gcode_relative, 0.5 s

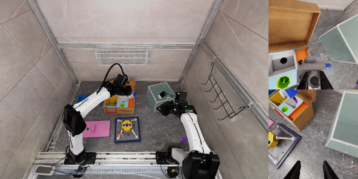R 283 -241 219, 51 50 -70, 60 -79 -13, 39. L 410 -21 237, 49 -43 -76, -22 -90 37, 20. Camera -131 -48 905, 65 -1 -76, 0 -100 1

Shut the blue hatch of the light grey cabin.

T1 G91 G1 X-0.1 Y-11.1 Z-16.8 A-1.9 B-4.6 C5.3 S40.0
T2 G91 G1 X13.5 Y19.8 Z-22.2 A10.5 B0.1 C4.1 S0.0
